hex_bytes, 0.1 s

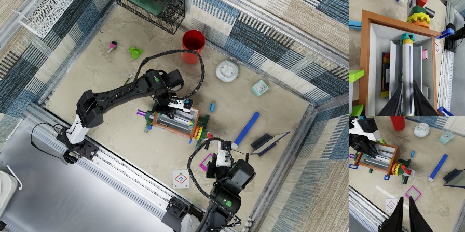R 160 950 22, -7 79 60, 99 11 -3, 13. L -6 1062 203, 33 81 -49, -31 -39 -87, 20. Camera 1189, 0 98 18, 100 0 0

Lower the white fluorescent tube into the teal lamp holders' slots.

800800800800800800DCC7E67FA8147F9812802FFF
